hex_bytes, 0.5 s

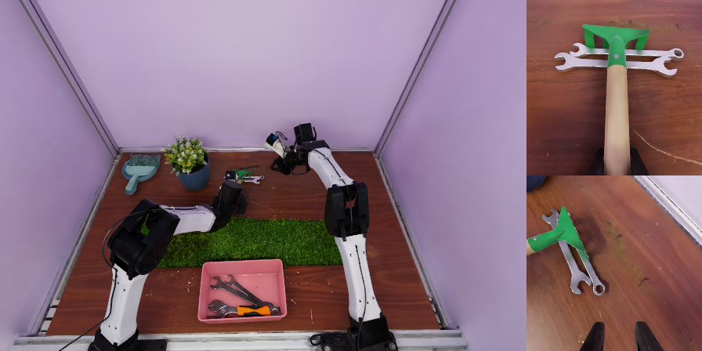R 53 776 706, -57 74 36, 55 2 83, 23. L -95 829 588, 14 62 77, 99 -9 -10, 16. Camera 859, 1 76 64, 100 -1 0

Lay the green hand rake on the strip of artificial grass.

800800800800800800C1D7B270E72B6C0789912FFF
